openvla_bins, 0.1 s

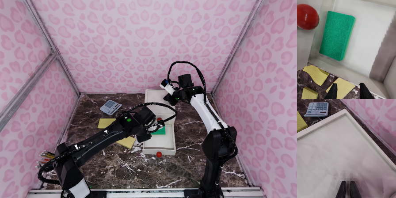R 106 -5 869, -55 12 83, 60 -63 49, 8. L -12 185 769, 26 35 90, 29 86 -42, 32. Camera 896, 0 -65 -76

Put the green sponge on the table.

128 128 128 129 128 128 20 139 128 129 131 131 131 85
